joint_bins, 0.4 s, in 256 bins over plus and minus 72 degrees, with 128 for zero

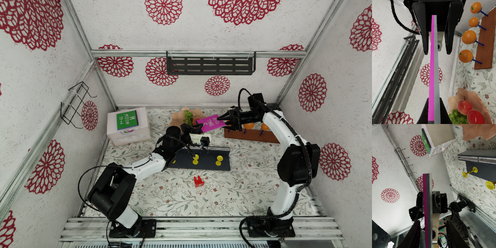R joints 6 113 103 -58 -74 46, 397 -95 277, -1 96 -26, -35 -25 -90, 33. L joints -34 91 51 37 13 66, 381 1 263, 68 -73 -6, -34 -24 -91, 6. Camera -115 75 894, 63 -1 -78, 0 -100 0

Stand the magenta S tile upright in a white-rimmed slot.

119 135 149 87 133 91 93 130 126 131 112 131 111 0
